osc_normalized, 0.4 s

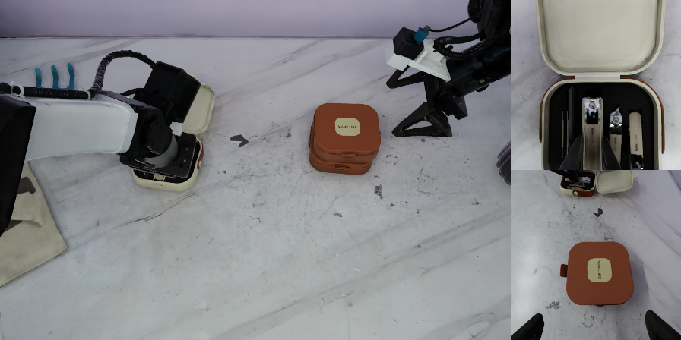R 451 -213 121, 5 73 -68, 100 -5 1, 94. L 418 158 29, 48 8 -87, -14 -98 -17, 17. Camera -119 -3 724, 59 1 -80, 1 -100 -1

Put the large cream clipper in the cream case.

[0.000, 0.000, 0.000, 0.000, 0.000, 0.000, -0.97, -0.165, -0.338, 0.003, -0.002, -0.001, 0.058, 0.77]
